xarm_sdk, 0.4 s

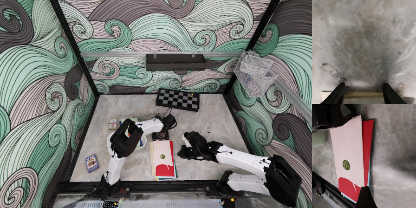R 170 -75 71, 21 55 -81, 4 -83 -55, 0. L 303 34 14, 18 3 -98, 7 -100 -2, 59. Camera -151 66 890, 66 -1 -75, -1 -100 0
right.set_servo_cartesian([170.2, -75.3, 71.5, -145.7, -11.2, -5.0])
right.set_gripper_position(0)
left.set_servo_cartesian([302.9, 33.5, 14.4, -178.8, -10.6, 3.9])
left.set_gripper_position(555)

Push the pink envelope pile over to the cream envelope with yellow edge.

right.set_servo_cartesian([170.2, -75.3, 71.5, -145.6, -11.3, -5.0])
left.set_servo_cartesian([301.2, 33.8, 36.1, -179.6, -9.6, 3.8])
left.set_gripper_position(565)
